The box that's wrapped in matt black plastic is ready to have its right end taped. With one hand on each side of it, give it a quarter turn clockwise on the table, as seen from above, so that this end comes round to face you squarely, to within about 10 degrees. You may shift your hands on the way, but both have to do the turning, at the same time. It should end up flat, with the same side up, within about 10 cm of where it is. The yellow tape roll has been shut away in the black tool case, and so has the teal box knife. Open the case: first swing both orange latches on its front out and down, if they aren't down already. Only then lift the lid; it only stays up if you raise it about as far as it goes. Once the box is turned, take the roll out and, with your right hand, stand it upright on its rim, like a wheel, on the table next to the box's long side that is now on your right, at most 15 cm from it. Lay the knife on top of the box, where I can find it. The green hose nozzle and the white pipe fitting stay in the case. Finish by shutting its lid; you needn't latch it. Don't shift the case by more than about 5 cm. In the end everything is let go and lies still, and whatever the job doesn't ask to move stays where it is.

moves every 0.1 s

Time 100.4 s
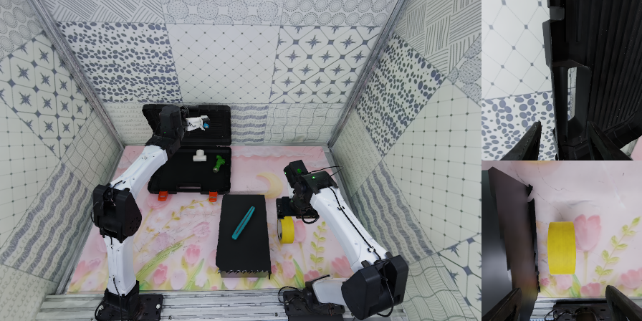C551 R545682338499599512600501503079 L443644435497521598500598479045

L500497517
L501514521497500501500
L504538523492500502500
L505551523489501503500
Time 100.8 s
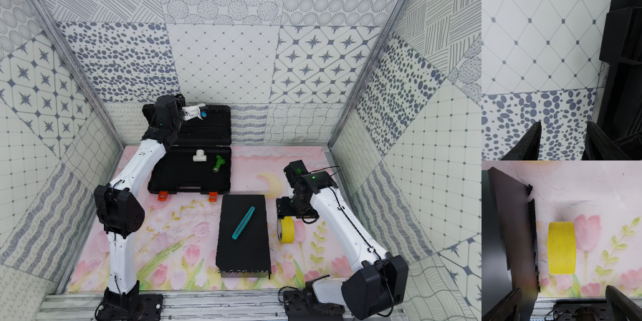C551 R545682338499599512600501503079 L441635439497514599502599486045

L506548519490501503500
L504540516491501503500
L504531514493500502500
L504533516493500502500
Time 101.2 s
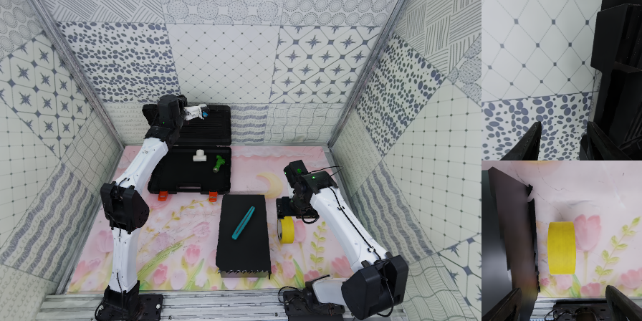C551 R545682338499599512600501503079 L442637442497516599502599484045

L504537515493500502500
L503541512492500502491
L503542509492500502491
L503538507493500502472
